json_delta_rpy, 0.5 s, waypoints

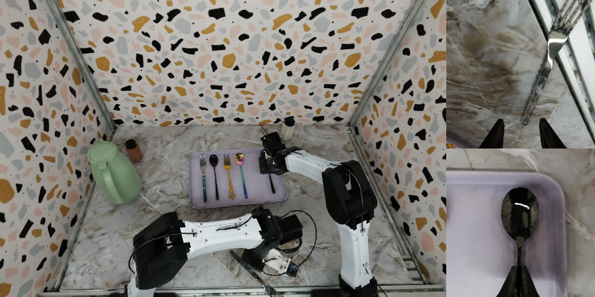R 484 -134 28, 49 2 -87, 7 -100 1, 4. L 115 -37 73, 2 0 -100, -86 50 -2, 40. Camera -111 68 875, 64 -2 -77, -2 -100 0

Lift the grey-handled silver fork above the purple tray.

{"right": {"position": {"x": -2.8, "y": 4.3, "z": -10.1}, "rotation": {"roll": 0.7, "pitch": 1.0, "yaw": 1.2}, "grip": 0.00}, "left": {"position": {"x": -38.9, "y": -9.4, "z": -50.0}, "rotation": {"roll": 4.4, "pitch": -0.7, "yaw": -15.7}}}
